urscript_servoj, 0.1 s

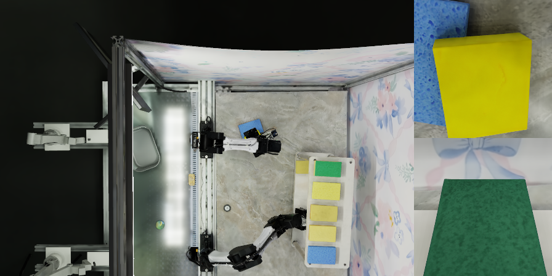R joints 29 124 77 21 28 13, 546 -95 106, 92 -3 -38, -3 -100 -1, 56. L joints -4 86 60 -65 -5 -32, 243 300 91, -2 8 -100, 45 -89 -8, 93. Camera 5 357 2005, 0 -2 -100, 100 0 0
servoj([0.5059, 2.1654, 1.3475, 0.3740, 0.4838, 0.2256]) # right
rq_move(100) # right
servoj([-0.0759, 1.4965, 1.0458, -1.1372, -0.0824, -0.5537]) # left
rq_move(0) # left

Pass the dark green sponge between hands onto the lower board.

servoj([0.4963, 2.1719, 1.3469, 0.3966, 0.4909, 0.2287]) # right
rq_move(213) # right
servoj([-0.0715, 1.4964, 1.0281, -1.1080, -0.0832, -0.5593]) # left
